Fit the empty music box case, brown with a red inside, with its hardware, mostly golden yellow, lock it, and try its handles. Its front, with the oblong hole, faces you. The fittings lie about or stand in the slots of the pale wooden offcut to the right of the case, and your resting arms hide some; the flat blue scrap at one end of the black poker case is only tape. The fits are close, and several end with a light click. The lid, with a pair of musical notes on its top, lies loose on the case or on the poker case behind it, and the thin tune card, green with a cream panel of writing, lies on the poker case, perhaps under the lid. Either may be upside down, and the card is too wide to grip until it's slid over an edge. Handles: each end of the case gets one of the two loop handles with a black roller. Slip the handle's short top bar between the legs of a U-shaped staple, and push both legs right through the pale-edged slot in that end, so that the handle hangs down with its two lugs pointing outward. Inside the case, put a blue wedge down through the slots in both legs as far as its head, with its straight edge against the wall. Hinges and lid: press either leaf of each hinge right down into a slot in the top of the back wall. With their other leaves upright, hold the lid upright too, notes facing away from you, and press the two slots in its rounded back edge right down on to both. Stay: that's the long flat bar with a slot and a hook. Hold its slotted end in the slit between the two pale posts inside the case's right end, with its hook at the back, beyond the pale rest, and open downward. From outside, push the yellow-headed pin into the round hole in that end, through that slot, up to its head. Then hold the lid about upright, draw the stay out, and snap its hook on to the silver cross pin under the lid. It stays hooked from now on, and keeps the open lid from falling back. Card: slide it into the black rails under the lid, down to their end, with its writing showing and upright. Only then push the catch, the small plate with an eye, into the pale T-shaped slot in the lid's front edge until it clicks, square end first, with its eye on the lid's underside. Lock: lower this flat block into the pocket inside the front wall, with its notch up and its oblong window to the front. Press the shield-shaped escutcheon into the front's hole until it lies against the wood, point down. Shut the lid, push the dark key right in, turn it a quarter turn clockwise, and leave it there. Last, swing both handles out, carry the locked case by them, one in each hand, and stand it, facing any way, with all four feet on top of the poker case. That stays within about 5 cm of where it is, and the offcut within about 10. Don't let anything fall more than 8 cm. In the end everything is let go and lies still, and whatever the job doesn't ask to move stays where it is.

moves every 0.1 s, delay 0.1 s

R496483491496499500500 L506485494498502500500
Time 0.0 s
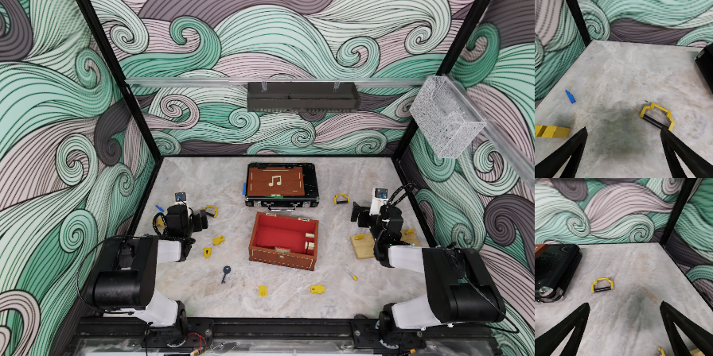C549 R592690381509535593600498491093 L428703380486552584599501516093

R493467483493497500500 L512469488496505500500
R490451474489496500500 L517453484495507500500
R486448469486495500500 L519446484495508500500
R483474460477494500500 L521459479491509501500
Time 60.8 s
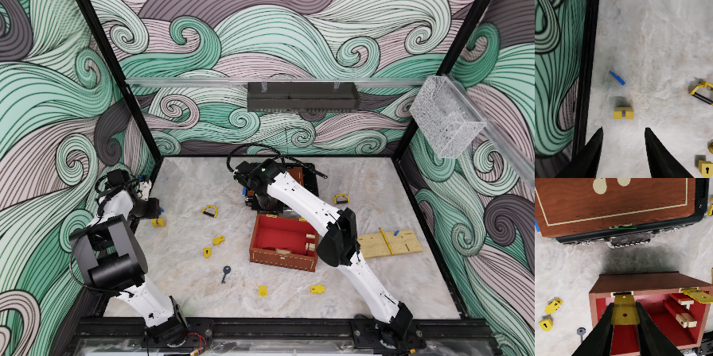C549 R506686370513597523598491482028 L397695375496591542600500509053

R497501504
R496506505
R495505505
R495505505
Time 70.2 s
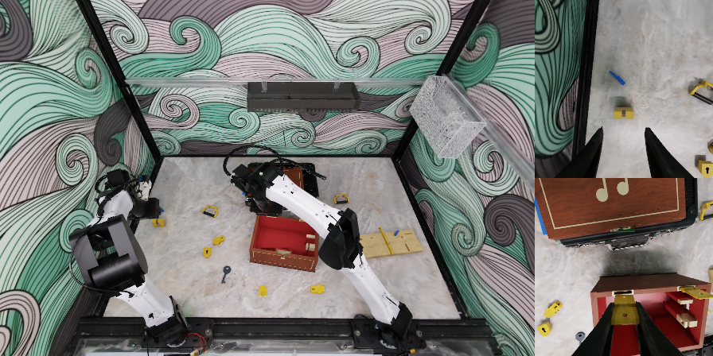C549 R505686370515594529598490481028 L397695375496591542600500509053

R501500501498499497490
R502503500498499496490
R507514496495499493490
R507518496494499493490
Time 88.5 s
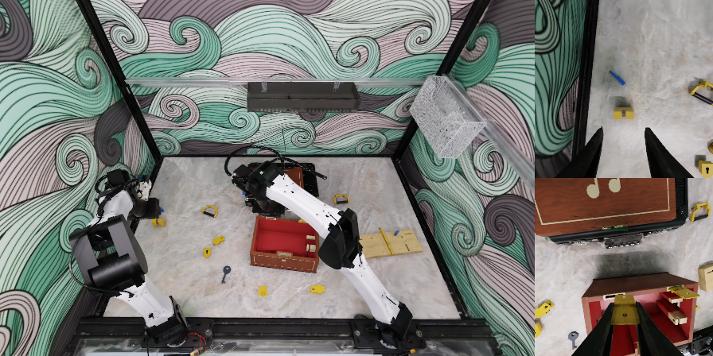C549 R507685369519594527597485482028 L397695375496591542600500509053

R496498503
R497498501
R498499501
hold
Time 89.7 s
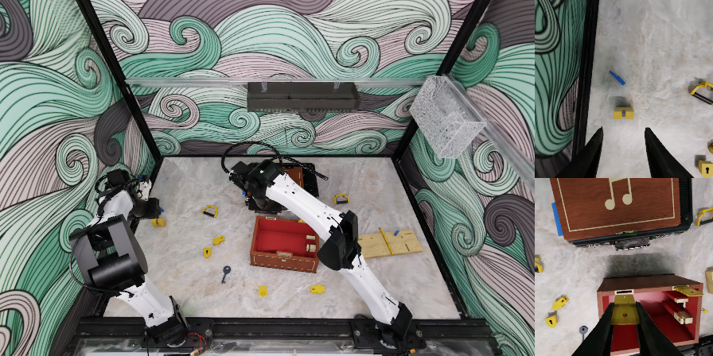C549 R503681369513594531598491484028 L397695375496591542600500509053

R501515498497497495490
R501515498497498495490
R500512499498498496490
R501512499498498496490
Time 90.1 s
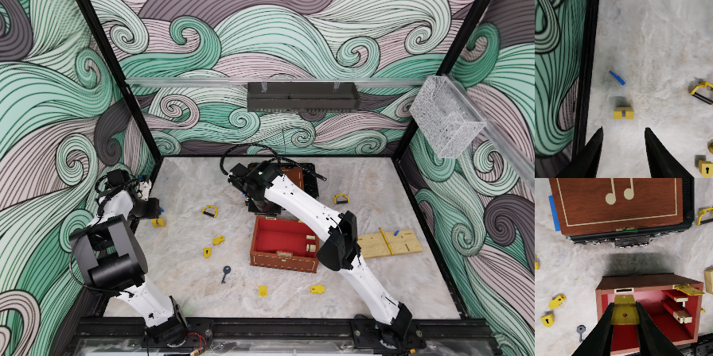C549 R503682368514594531598490485028 L397695375496591542600500509053

R501512499498498496490
R501512499498498496490
R501511499498499496490
R501510499499499497490
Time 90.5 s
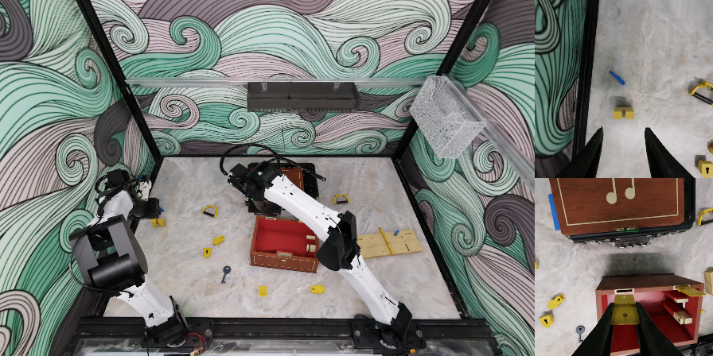C549 R503683368515594530598489486028 L397695375496591542600500509053

R501505499
hold
R499493501
R499493502
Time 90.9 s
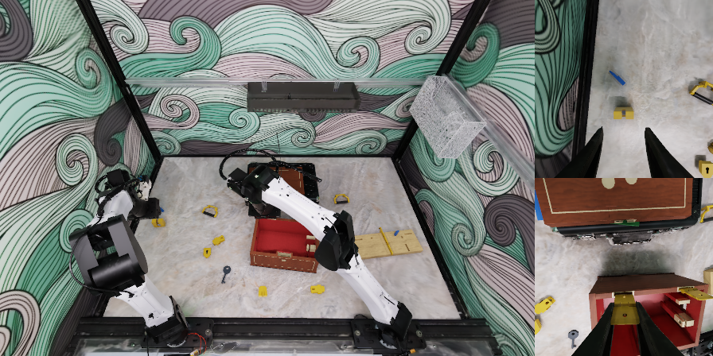C549 R503687368518594528598485488028 L397695375496591542600500509053

R499493502
R500492501
R500492501
R500492500
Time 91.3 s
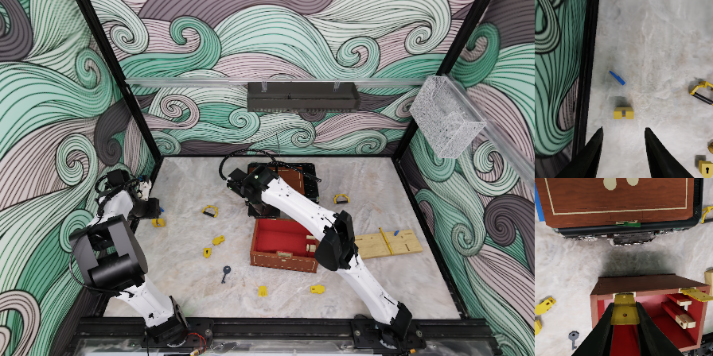C549 R503687368518594528598485488028 L397695375496591542600500509053

R500493500
R501496500
hold
hold
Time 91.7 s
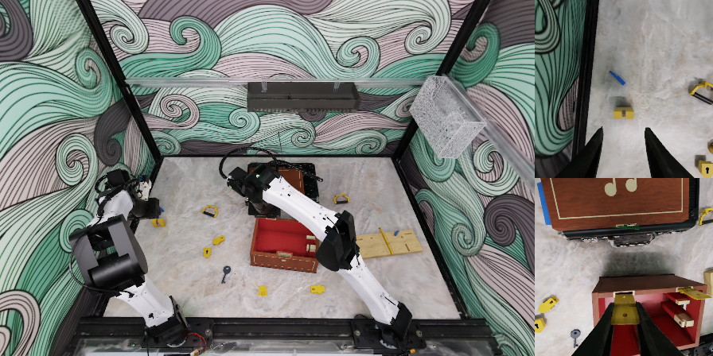C549 R503685368517594530598486487028 L397695375496591542600500509053

hold
R500502500
R500502500
R500502500
R500502500
R500502500
R500502500
R500502500
R502500501500501501490
R503499501501502503490
R503501501499501501490
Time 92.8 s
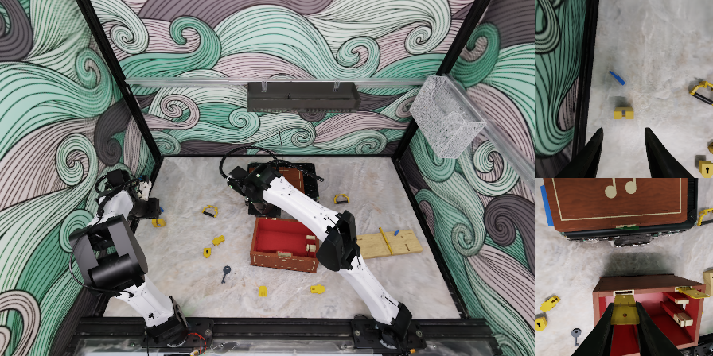C549 R503685368517594530598486487028 L397695375496591542600500509053

R501500502499501500490
R499497503
R501503501
R504513498496501497490
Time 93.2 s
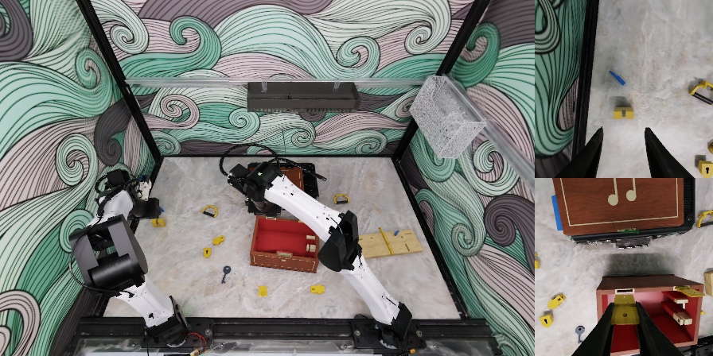C549 R503682368514594532599489487028 L397695375496591542600500509053

R503513499496501497490
R503513499496501497490
R503513499497501498490
R502511499497501498490
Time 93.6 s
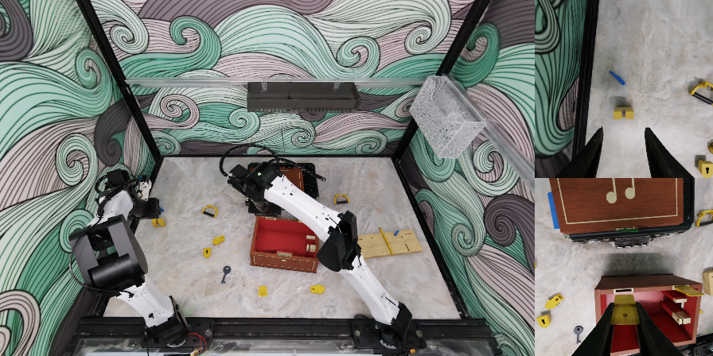C549 R503683368516594531598488487028 L397695375496591542600500509053

R501507500
R499501502
hold
hold
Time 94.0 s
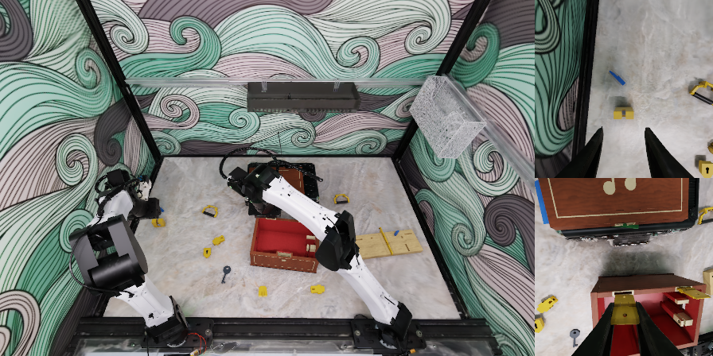C549 R504686368517594529598486487028 L397695375496591542600500509053

hold
hold
hold
hold
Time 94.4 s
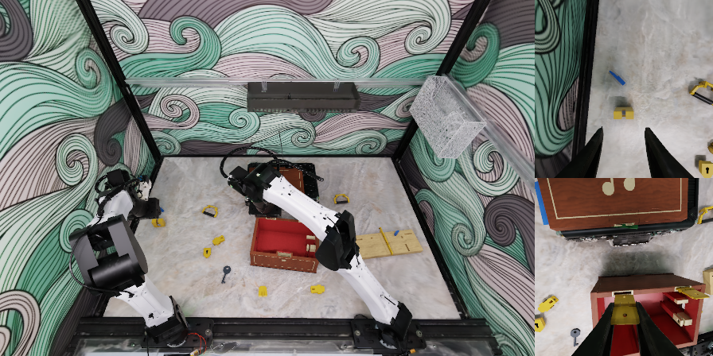C549 R504685368517594528598486487028 L397695375496591542600500509053

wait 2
R500502500
R500503500
R500504499
R500504499
R499502500
R498499500502500502490
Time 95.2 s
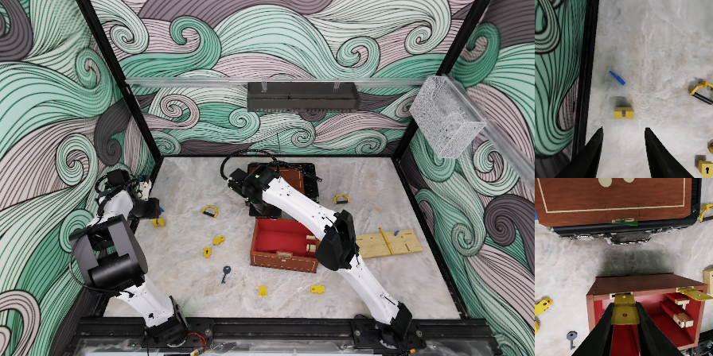C549 R504688368519594527598484487028 L397695375496591542600500509053

R495499500
R492500500
R493502500
R494505500
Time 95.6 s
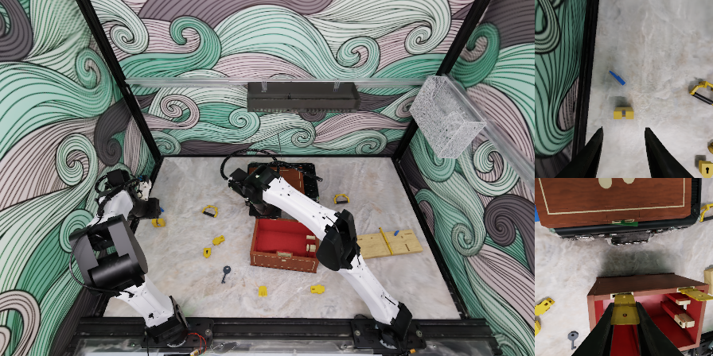C549 R504688368518594528598485486028 L397695375496591542600500509053

R496505500
R496504500
R497501500
R497500500
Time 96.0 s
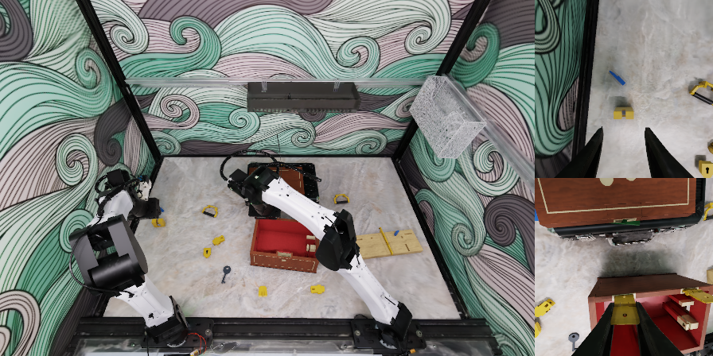C549 R504689368518594527598485486028 L397695375496591542600500509053

R497500500
R497499500
R498498500
R498497500
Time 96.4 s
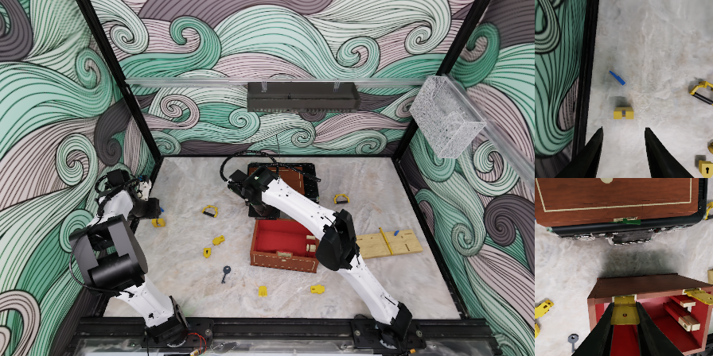C549 R504690368518594527598485486028 L397695375496591542600500509053

R498497499
R499497499
R499497499
R499497499
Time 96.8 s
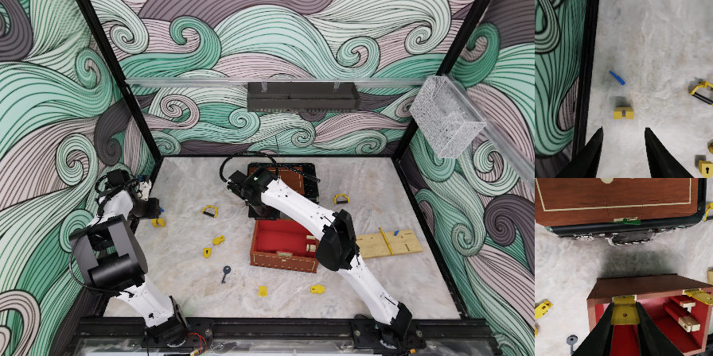C549 R504690368519594528598484486028 L397695375496591542600500509053

R499497499
R499497499
R501499500500499506490
R502501501500499510490
R501502502500499514490
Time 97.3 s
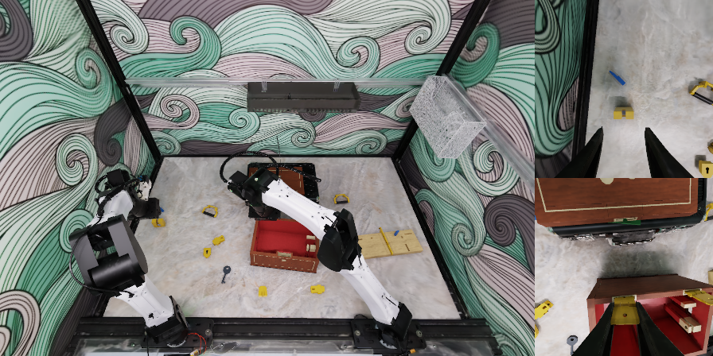C549 R504690368517594529598487486028 L397695375496591542600500509053

R499504503499499515490
R498507506499499512490
R497509505498499507490
R497509505498499504490
